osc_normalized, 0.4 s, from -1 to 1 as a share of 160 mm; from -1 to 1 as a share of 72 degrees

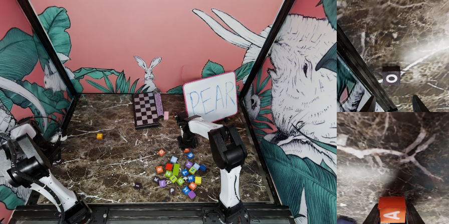R 325 -156 16, -1 0 -100, 14 -99 0, 32. L 252 511 64, -1 -1 -100, -39 -92 1, 47. Camera -136 -36 910, 63 -2 -78, -1 -100 2

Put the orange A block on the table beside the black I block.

[0.000, 0.001, 0.080, 0.000, 0.000, 0.000, 0.59, 0.000, 0.000, 0.000, 0.000, 0.000, 0.000, 0.02]
